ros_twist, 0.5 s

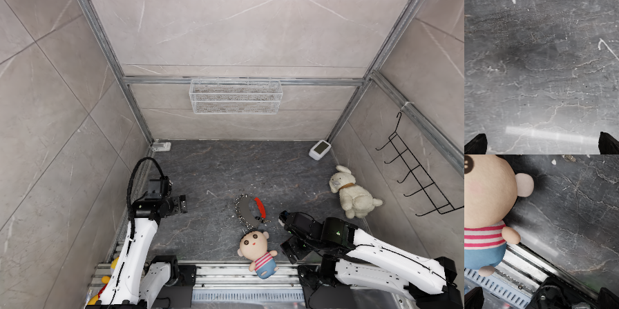R 83 -164 151, 14 16 -98, 55 -84 -6, 93. L 226 308 167, 44 1 -90, 17 -98 7, 92. Camera -96 75 905, 63 -1 -78, 0 -100 1

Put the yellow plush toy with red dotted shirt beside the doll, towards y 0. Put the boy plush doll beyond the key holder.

right_twist: {linear: {x: -0.041, y: 0.045, z: -0.016}, angular: {x: -0.04, y: -0.05, z: 0.01}}
right_gripper: {position: 0.093}
left_twist: {linear: {x: -0.097, y: 0.165, z: 0.000}, angular: {x: -0.17, y: 0.09, z: 1.18}}
left_gripper: {position: 0.093}
